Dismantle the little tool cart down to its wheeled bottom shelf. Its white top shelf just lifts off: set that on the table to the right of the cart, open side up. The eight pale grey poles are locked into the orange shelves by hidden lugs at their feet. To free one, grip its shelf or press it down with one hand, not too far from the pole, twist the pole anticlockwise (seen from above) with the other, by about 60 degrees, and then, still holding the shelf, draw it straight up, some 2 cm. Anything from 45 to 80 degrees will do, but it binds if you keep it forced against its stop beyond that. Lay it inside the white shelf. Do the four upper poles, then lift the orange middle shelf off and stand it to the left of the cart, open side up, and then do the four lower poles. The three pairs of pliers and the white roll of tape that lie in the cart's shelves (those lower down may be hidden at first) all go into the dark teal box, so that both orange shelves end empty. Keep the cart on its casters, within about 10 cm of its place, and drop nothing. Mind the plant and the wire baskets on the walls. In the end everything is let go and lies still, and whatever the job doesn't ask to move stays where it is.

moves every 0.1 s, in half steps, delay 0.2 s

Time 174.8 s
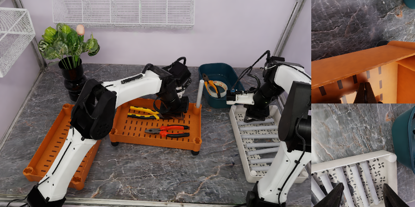C546 R583670400478594527525479594059 L527682404538592511591465476000

R445412532565554553500 L494524500
R452408535565558553500 L494524498496500505500
R453406539565560553500 L494524498495502507500
R453404539567562554500 L494524498497500507500
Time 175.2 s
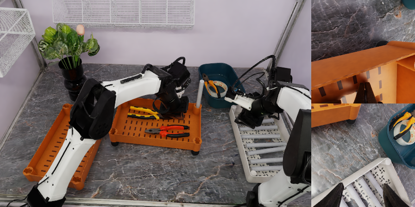C546 R575666396470578555560470575059 L527682404540591511590464476000

R452398541570562557500 L494522498498500506500
R456392543572566558500 L494522498498500506500
R451392548573564561500 L494522498498500506500
R450390551572564562500 L494522498498500506500
